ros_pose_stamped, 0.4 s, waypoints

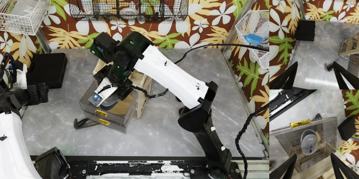R 226 105 248, 11 34 -93, 54 77 35, 83. L 231 388 243, 76 9 -65, 12 -99 0, 91. Camera -149 17 761, 60 0 -80, 0 -100 0
right_pose: {position: {x: 0.2265, y: 0.1054, z: 0.2475}, orientation: {x: 0.287, y: 0.940, z: 0.184, w: 0.004}}
right_gripper: {position: 0.0829}
left_pose: {position: {x: 0.2313, y: 0.3882, z: 0.2432}, orientation: {x: -0.906, y: -0.056, z: -0.419, w: 0.026}}
left_gripper: {position: 0.0909}

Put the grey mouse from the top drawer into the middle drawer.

right_pose: {position: {x: 0.2260, y: 0.1116, z: 0.1980}, orientation: {x: 0.313, y: 0.943, z: 0.115, w: -0.021}}
right_gripper: {position: 0.0836}
left_pose: {position: {x: 0.2311, y: 0.3881, z: 0.2429}, orientation: {x: -0.906, y: -0.055, z: -0.419, w: 0.025}}
left_gripper: {position: 0.0920}
